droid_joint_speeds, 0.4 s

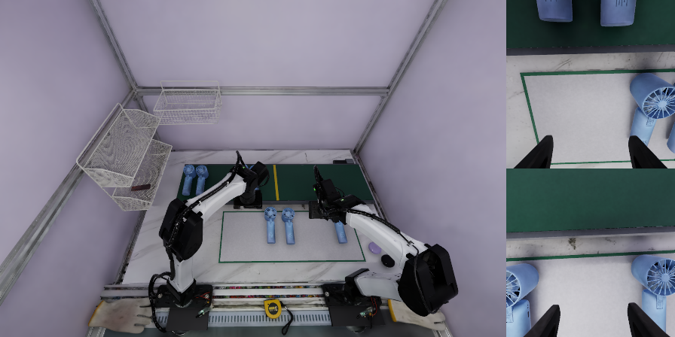R joints 21 75 51 -42 13 21, 288 -221 116, 45 -5 -89, -3 -100 5, 62. L joints -39 108 93 -69 -3 -37, 304 72 126, 12 -3 -99, -3 -100 3, 63. Camera -118 64 894, 63 -1 -78, -1 -100 1

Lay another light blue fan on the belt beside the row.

[-0.42, -0.34, -0.25, -0.08, -0.20, -0.38, 0.31, -0.30, 0.08, 0.05, 0.01, -0.03, -0.28, 0.30]
